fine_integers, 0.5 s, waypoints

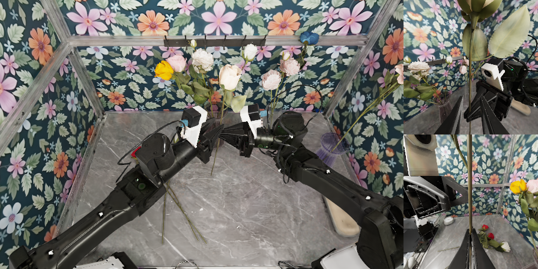R 310 11 365, 10 99 6, 100 -10 -1, 4. L 290 28 424, 69 -72 10, -72 -69 -2, 29. Camera -119 61 886, 63 0 -77, 0 -100 0
30975,1080,36514,-12364,-11107,-13061,387,28993,2773,42440,16455,-7230,18322,2940

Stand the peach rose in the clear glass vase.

34175,-2621,41080,-12980,-10602,-13783,14,26662,6816,40689,17591,-7044,17694,3044
